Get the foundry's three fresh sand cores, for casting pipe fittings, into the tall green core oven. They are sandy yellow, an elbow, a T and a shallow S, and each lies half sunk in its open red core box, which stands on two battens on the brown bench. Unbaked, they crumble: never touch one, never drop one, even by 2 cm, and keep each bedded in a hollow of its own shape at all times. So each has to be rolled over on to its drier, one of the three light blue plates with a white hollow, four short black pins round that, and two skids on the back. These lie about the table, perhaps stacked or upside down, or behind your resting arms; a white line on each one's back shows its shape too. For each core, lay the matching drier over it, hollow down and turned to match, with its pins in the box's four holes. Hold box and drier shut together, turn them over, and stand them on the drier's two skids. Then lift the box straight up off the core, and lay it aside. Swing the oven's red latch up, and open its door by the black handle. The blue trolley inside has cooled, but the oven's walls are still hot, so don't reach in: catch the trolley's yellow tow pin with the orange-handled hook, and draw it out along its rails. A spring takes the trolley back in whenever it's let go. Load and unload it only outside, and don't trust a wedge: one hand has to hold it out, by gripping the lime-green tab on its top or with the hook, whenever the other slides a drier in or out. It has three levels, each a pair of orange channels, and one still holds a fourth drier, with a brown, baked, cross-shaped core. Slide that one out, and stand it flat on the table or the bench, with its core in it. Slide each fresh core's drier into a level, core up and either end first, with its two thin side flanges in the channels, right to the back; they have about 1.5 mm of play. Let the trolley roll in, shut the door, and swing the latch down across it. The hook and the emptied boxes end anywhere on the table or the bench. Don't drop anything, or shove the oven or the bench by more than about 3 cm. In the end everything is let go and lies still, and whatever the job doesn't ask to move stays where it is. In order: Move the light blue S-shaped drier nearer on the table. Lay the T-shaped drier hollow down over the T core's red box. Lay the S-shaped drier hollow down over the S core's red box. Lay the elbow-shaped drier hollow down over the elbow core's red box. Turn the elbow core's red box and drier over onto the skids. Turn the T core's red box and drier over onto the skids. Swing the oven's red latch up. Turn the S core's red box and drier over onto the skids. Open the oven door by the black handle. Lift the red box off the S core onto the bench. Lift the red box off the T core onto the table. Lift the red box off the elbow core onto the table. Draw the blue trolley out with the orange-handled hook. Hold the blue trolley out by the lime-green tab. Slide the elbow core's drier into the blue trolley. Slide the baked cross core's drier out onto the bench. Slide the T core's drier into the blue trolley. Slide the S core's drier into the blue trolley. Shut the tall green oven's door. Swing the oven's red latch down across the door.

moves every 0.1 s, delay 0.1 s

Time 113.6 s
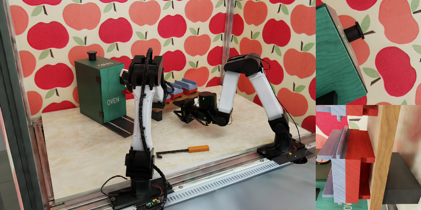C523 R520637563427508568513599502046 L470590556428476565539408510092

R496481503499502512500
R494482505500501509500
R494482505500501508500
R493481505501501508500
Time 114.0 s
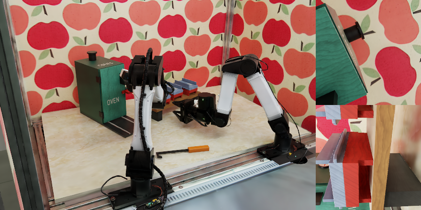C523 R519637564428506569507600499046 L470590556428476565539408510092

R493483506501501508500
R495485505500501507500
R497486503500501506500
R499485501500501506500
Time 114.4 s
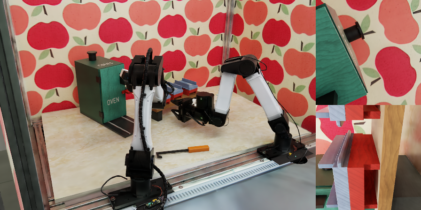C523 R518636565429504570505600500046 L470590556428476565539408510092

R499486500500501506500
R499486500500501506500
R499486500500500506500
R498486500500500505500
R499487500501500505500
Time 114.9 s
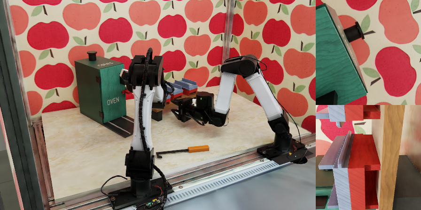C523 R517636566429504570504600499046 L470590556428476565539408510092

R499487500501500504500
R500488500501500503500
R500489500501500503500
R500490500
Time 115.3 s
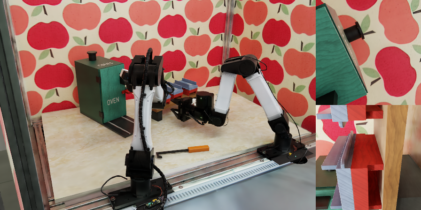C523 R517635566429503570502600499046 L470590556428476565539408510092

R500494500
R500498500
hold
hold
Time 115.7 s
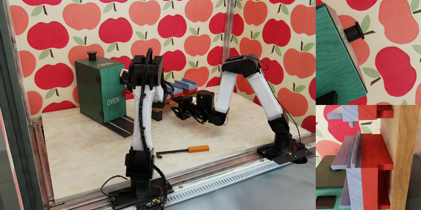C523 R517633566429501570500600499046 L470590556428476565539408510092

hold
R496500503500501499500
R493499506500502498500
R492500507500503498500
R493505506500502497500
R495509506499502495500
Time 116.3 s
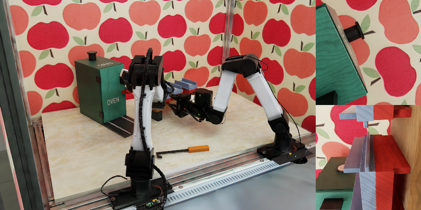C523 R515629567430497571497600501046 L470590556428476565539408510092

R495511506499501495500
R494513506499501494500
R494514506499501495500
R496516506499501494500
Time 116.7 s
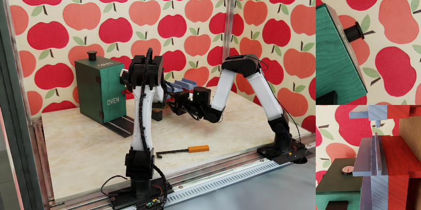C523 R513627568430496572495600502046 L470590556428476565539408510092

R498519505498501493500
R500522504498501492500
R500523503498500492500
R500521503498500493500
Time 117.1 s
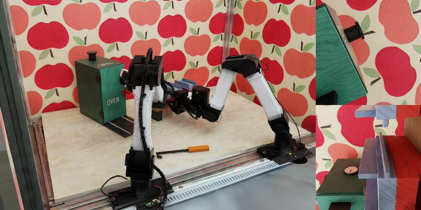C523 R512626569430495572494600502046 L470590556428476565539408510092

R500521503498500493500
R500519502499500494500
R500516501499500495500
R500509500500500497500
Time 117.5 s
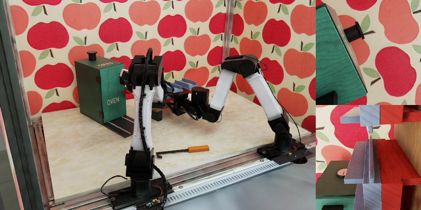C523 R512629570431499572498600500046 L470590556428476565539408510092

R500502500
hold
hold
R498499501
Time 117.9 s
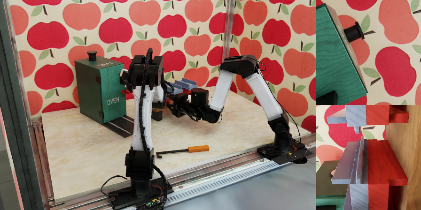C523 R512631570431500572501600500046 L470590556428476565539408510092

R497500502
R496500503500499501500
R496500503
R495500504
